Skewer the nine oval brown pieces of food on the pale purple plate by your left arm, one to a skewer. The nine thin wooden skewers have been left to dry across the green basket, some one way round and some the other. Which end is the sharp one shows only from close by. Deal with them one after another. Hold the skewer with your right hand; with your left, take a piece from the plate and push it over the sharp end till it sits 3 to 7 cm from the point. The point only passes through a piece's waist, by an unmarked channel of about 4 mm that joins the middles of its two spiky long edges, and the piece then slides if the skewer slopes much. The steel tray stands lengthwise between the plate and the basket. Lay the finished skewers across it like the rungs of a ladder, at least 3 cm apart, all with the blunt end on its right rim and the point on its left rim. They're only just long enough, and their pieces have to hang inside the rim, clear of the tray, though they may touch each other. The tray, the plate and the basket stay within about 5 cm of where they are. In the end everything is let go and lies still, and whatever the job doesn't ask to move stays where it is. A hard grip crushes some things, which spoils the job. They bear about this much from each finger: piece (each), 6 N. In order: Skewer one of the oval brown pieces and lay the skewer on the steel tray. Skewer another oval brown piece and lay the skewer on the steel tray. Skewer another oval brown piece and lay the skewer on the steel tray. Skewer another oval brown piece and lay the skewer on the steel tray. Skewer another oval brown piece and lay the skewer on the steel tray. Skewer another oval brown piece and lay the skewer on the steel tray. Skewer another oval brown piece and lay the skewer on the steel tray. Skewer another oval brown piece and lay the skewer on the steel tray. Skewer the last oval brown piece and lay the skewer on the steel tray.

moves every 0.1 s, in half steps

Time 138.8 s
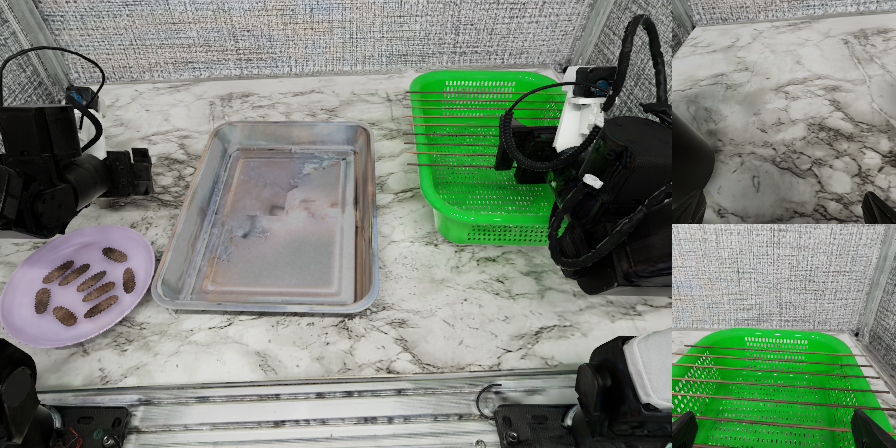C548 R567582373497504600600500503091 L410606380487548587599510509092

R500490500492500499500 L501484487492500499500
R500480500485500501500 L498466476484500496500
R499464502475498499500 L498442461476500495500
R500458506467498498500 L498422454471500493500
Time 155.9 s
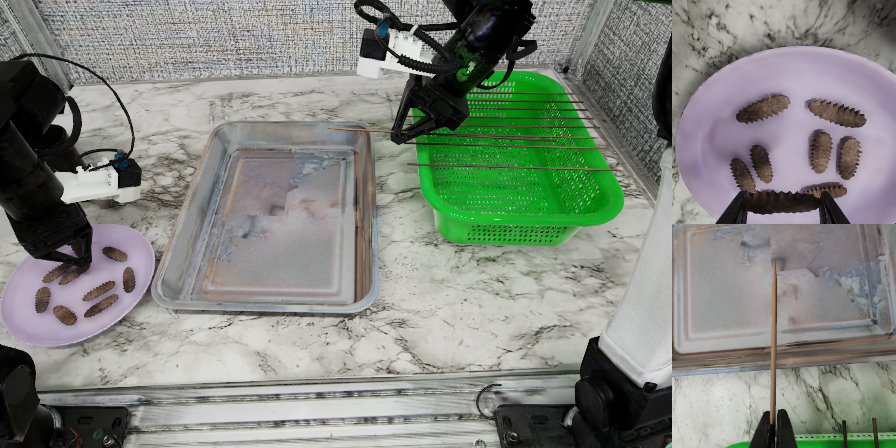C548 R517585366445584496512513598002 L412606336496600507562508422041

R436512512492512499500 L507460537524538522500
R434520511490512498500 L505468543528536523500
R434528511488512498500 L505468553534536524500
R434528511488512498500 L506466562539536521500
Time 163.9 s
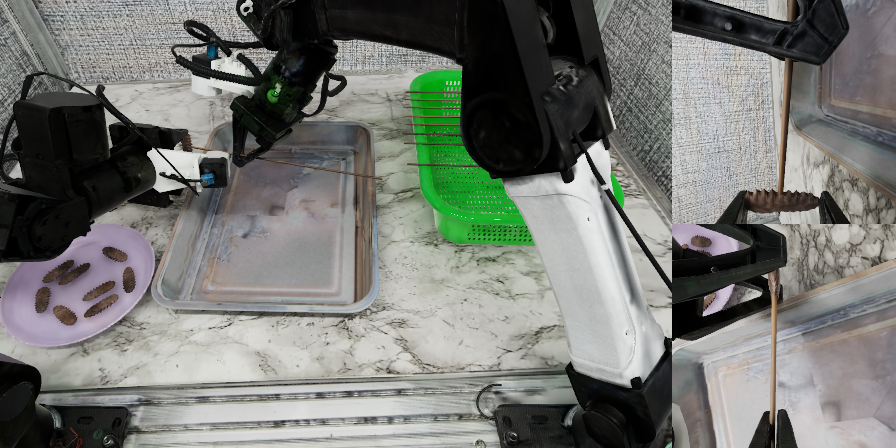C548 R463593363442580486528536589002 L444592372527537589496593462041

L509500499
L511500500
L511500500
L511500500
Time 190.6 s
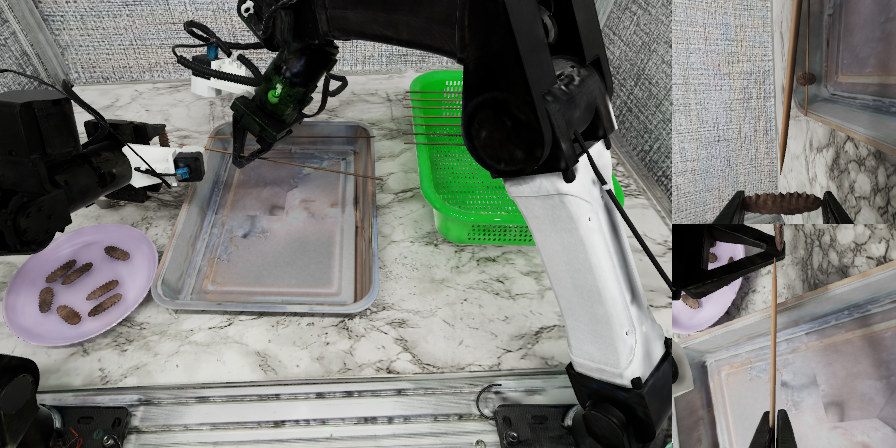C548 R463592363441580485527537589001 L435592374526536589498593463044

hold
hold
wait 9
L503500497
L508498497
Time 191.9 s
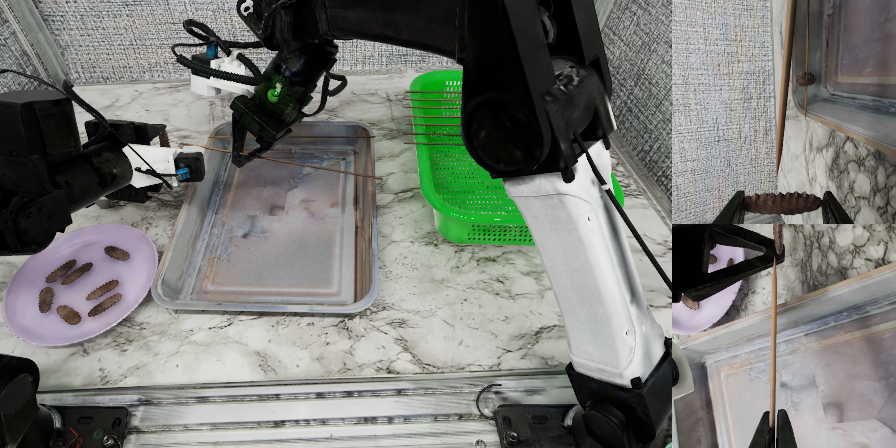C548 R463592363441579485527536589001 L435592374526536589498593463044

L511496493
L511492493
L506490496
L501488498
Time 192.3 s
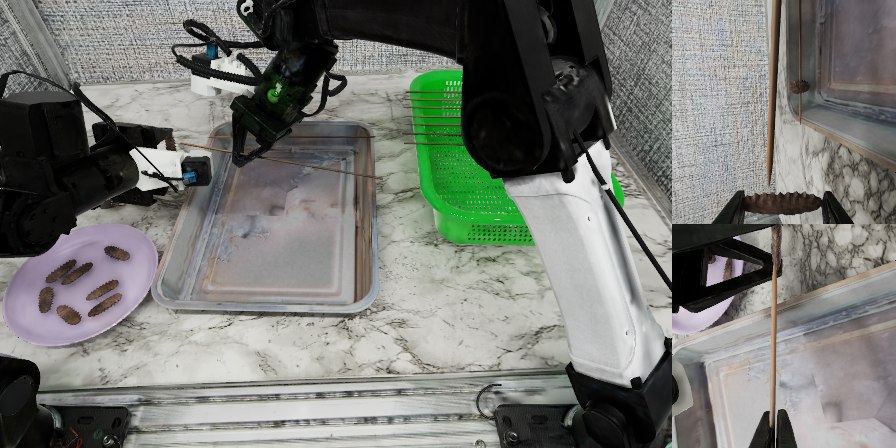C548 R463592363441580486527536589001 L437592373527538589496592462044

L497488501
L497488501
L499488502
L499490502
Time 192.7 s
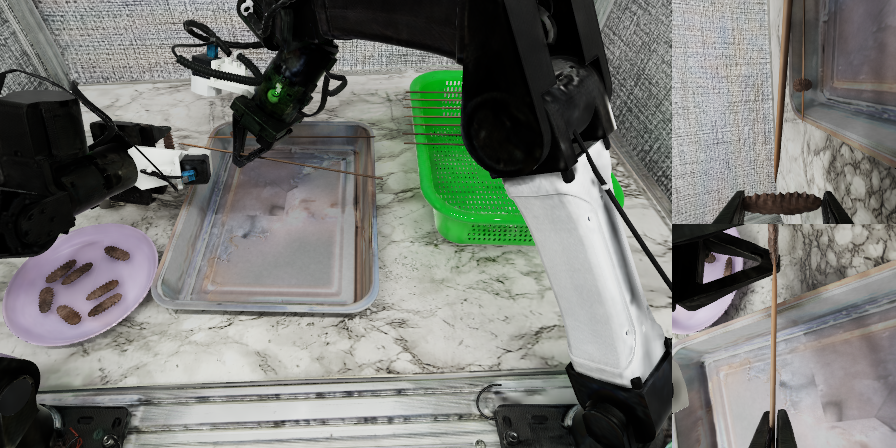C548 R463592363442580486527536589001 L437592373526537589497592462044

L501494503
L501496503
L501496503
L501496503
L501496503
L501496503
L501496503
L501496503
L501496503
L501496503
L501496503
hold
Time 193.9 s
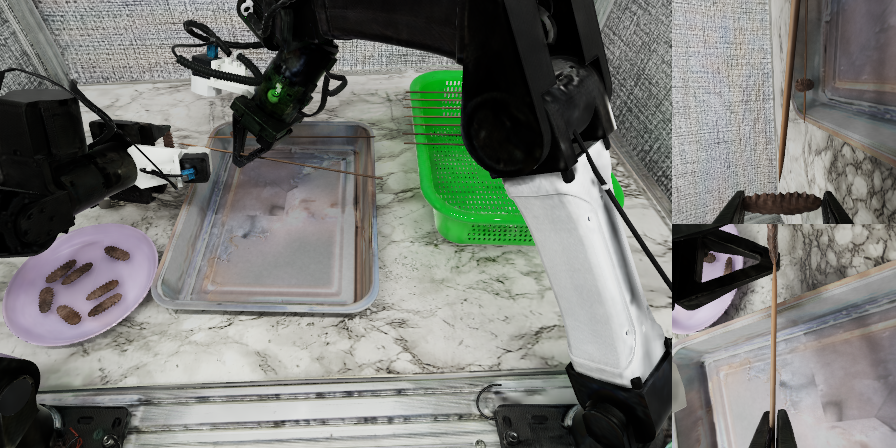C548 R463592363442580486527536589001 L437591373526537589497593462044

hold
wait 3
L504502500
L507504498
L509502499
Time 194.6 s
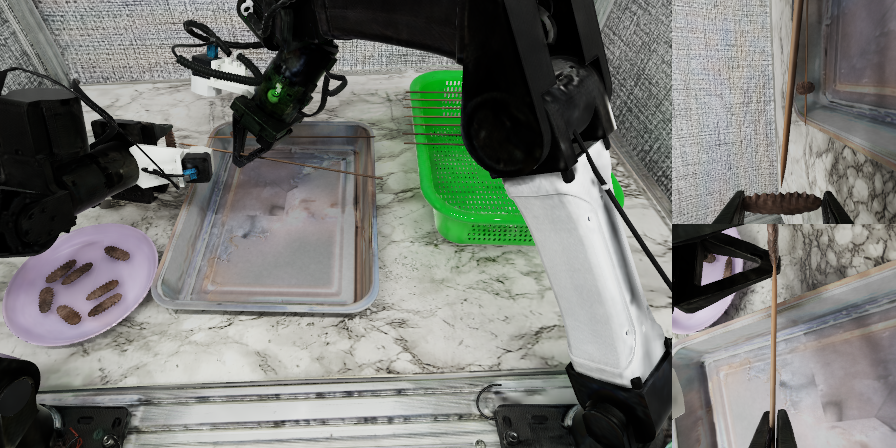C548 R463592363442580486527536589001 L438591373526537589497593463044

L507502498
L507502498
L509502499
L510502497
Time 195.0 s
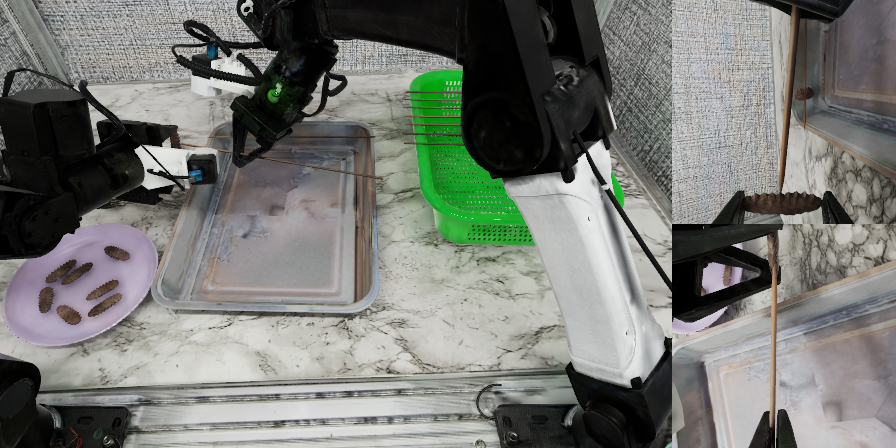C548 R463592363442580486527536589001 L440591372527537589496593463044

L510502497
L511502498
L511502498
L509502499
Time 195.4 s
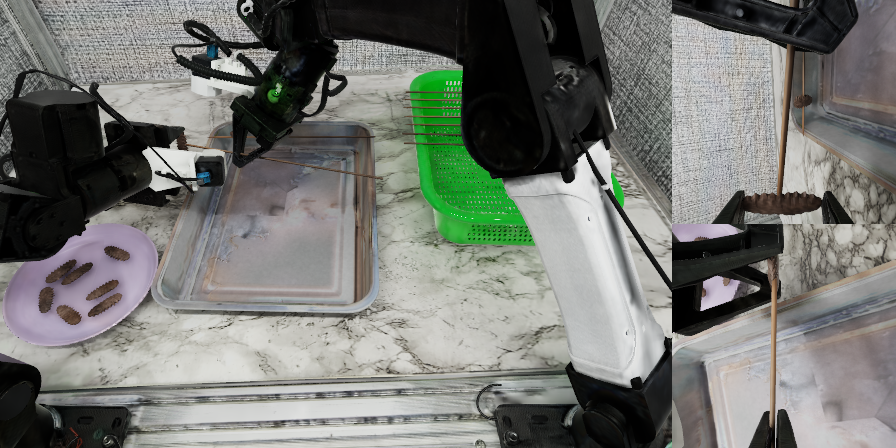C548 R463592363442580485527536589001 L443591371527537589496593463044

L509502499
L511502500
L513500501
L513500501
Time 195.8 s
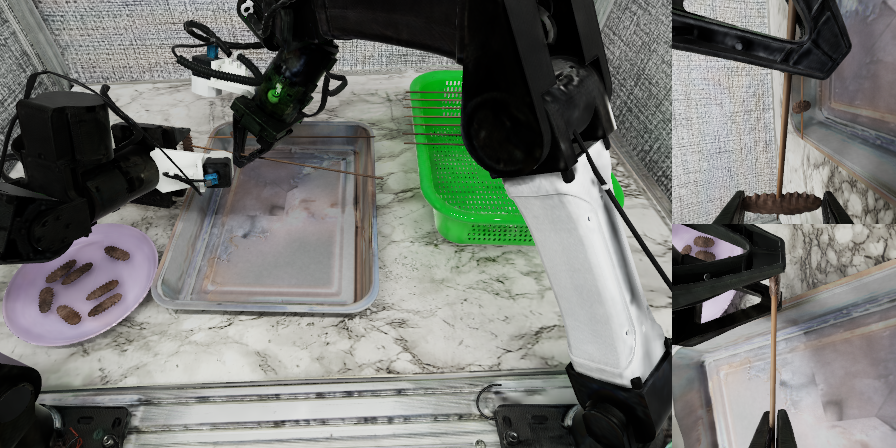C548 R463592363442580485527536589001 L445591371526537589496593462044

L513500501
L513500501
L513500501
L515500501
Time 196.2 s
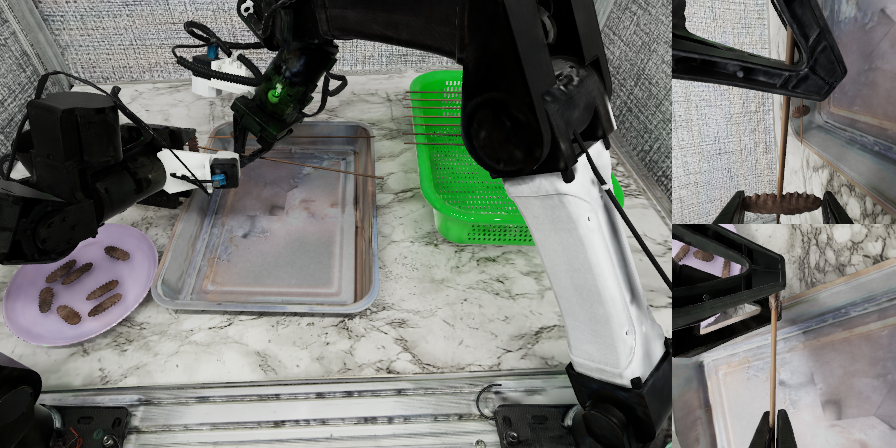C548 R464593363442580486528536589001 L447591371526537589496593462044

L513500501
L515500499
R498498499 L518500498
R499498497 L515500499
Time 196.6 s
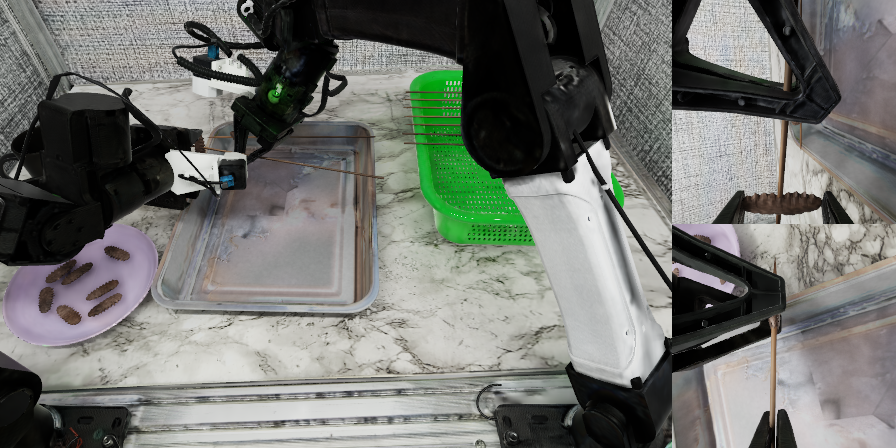C548 R464593363442581486528535589001 L449591370526537589496593462044

R499498497 L514498497
R497496497 L515498495
R497498497 L515498495
L515498495
